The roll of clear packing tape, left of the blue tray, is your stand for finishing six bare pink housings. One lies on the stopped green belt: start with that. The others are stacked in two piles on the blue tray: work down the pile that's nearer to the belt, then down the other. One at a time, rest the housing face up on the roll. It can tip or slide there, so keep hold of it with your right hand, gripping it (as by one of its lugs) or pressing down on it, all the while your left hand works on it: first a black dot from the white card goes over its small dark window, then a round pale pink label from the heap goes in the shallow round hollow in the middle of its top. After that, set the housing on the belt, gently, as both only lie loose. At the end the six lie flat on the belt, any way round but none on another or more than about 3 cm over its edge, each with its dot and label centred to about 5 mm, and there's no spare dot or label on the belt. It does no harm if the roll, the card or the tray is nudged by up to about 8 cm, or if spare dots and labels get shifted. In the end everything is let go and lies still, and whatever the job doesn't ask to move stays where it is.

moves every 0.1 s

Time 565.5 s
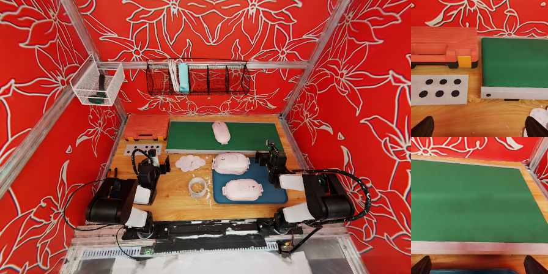C551 R589691383508543590599489496091 L444690370500527596600499500091

R500491500 L499501502497500500460
R500482500 L498502504494500500460
R493470503499499500468 L497501507491500500460
R485462507499498501468 L496497511491500500479
R472474510495497501483 L495500511489500500489
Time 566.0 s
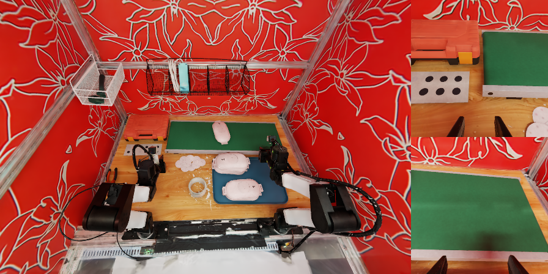C551 R586681384506542591599490499059 L443691372500535594600499501032

R463492508491497502500 L496505508488500500500
R460506507487497501500 L496507505488500500500
R474510504489500501500 L497504503491501500500
R475507506491501501500 L497501505492501500500
R471504508492501501500 L496498507492501500500
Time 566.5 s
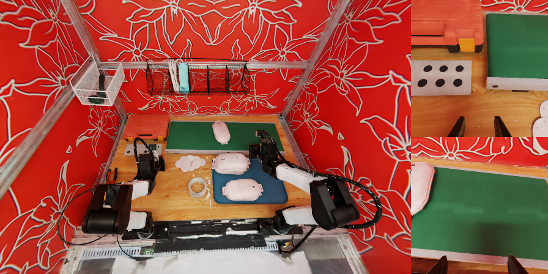C551 R572681387499552586599492506059 L442694373499548587600499501031

R461501511491499502500 L496496510491500500500
R471499509494499501500 L497496508493500500500
R473500508493500501500 L497499506492501500500
R471503508492500501500 L496503505489501500500
R461503511491498501500 L495503508487501500500
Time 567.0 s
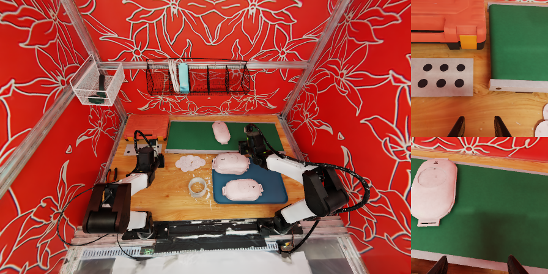C551 R557681391494559580599495512059 L441694376499557582600499502031

R470501508493499501500 L496502507490501500500
R471502507493499501500 L496504506489501500500
R469503507492499501500 L496507504488501500500
R460503510491498501500 L495505507486500501500
R469503507493499501500 L496502506490501501500
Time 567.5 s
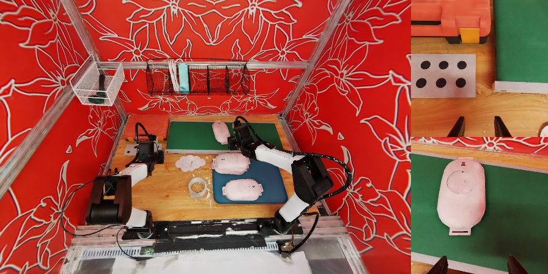C551 R542681396488566575599498517059 L440695379499568573600499502031

R475515504493499501500 L494503507487500500500
R480526503493499500500 L493506506484500500500
R481527503494499500500 L493505507485500500500
R485517502496499500500 L493505507483501500500
R490503502 L493508505480501500500
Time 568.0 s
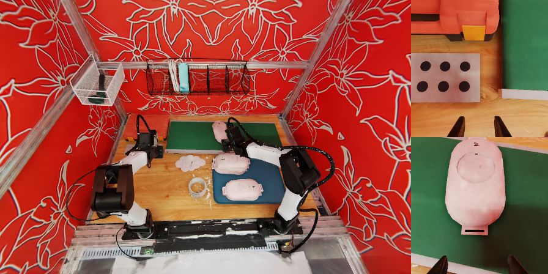C551 R537689396489572569598498518059 L438696383498579561600500503031

R493495503 L492509508476501500500
R493495503 L492509507475501500500
R494497502 L494508499481501500500
R495498502 L494509494481500500500
R497501501 L494510492481500500500
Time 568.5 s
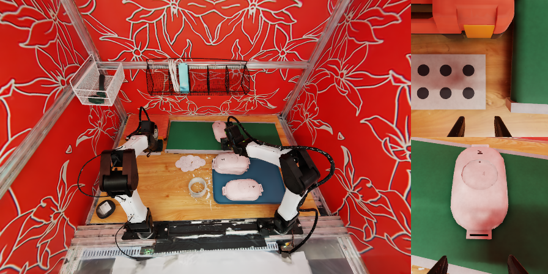C551 R535688397487570570598500518059 L436697388498591542600501502031

R499503500 L493508498482500500500
R500503500 L493505497487500500500
L493505494487500500500
L493504495486500500500
L493504500486500500500
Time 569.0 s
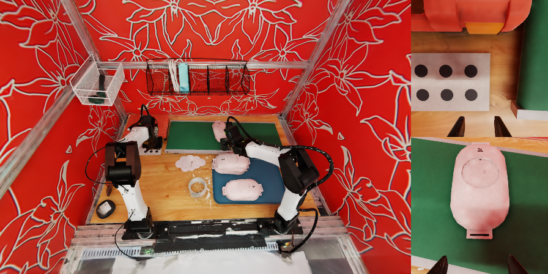C551 R535688397487571569598500518059 L434698390499596528600501502031

L493504500486500500500
L494504495489500500500
L495503491491500500500
L496503490494500500500
L496501493495500500500
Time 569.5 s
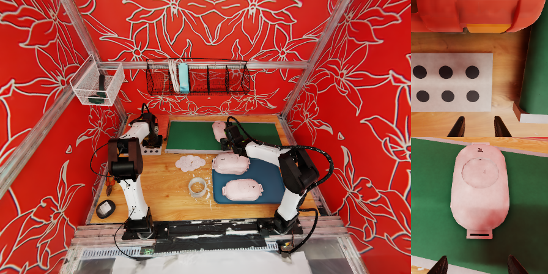C551 R535688397487571569598500518059 L434699391499598520600501502031

L496501496497500501500
L496500497
L496501498
L497501499
L498501499
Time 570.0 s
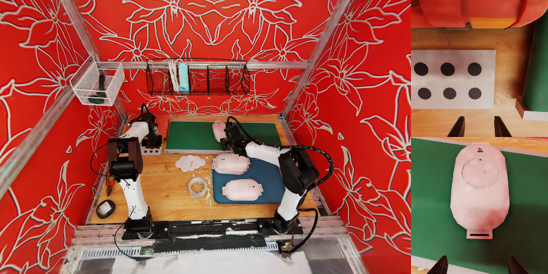C551 R535688397487571569598500518059 L433699390499598518600501502031

hold
hold
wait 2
R500506502 L499504502498500500500
R499512505499500500500 L499509503497500500500
R499521508498501500500 L498516504495500500500
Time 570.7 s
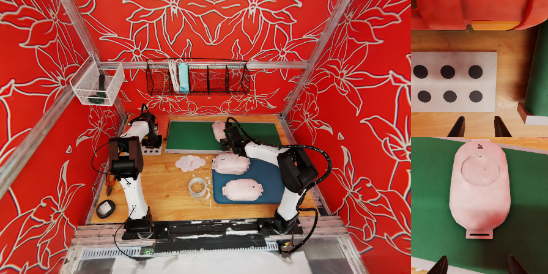C551 R535691397488572568598499518059 L433701391499599516600501502031

R499523511 L497519502494499500500
R499516510 L497515501495499499500
R498511510 L497511500496499499500
R498507511502501503500 L497507500
R499507511 L499506501
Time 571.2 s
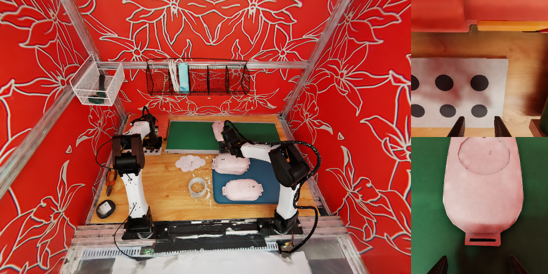C551 R534699399489574567598498518059 L432706391499599510600501503031

R500508510501501502500 L500506500498500500500
R501504508 L500505500
R501502509 L500505500
R501502510 L500506500
R501502510 L500506500
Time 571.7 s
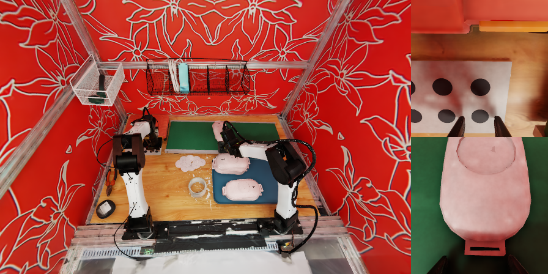C551 R533701401489574567598499518059 L432708391499600509600501503031

R502503509 L500508500
R502504509 L500509500
R503504508 L500507500
R503504506 L500506499
R504504504 L501506498
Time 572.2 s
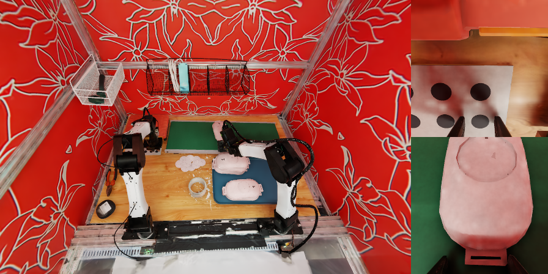C551 R532701402488573567598500518058 L432709392499600510600501503031

R504504503 L501506497
R504504503 L501506497
R504504503 L501506497
R504504503 L501504497
R504504503 L500503498
